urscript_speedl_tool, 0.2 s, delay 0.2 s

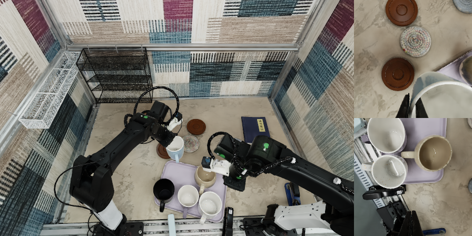R 171 669 249, -16 99 6, 33 -1 94, 3. L -43 715 456, 35 89 28, 70 -5 -72, 8. Camera 883, -1 78 63, 100 1 0

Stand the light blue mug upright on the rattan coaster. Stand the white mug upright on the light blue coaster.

speedl(in_tool([0.008, -0.034, 0.159, -0.01, -0.34, 0.70]), a=5) # right
rq_move(161) # right
speedl(in_tool([0.031, -0.188, 0.007, 0.46, -0.06, -1.08]), a=5) # left
rq_move(255) # left
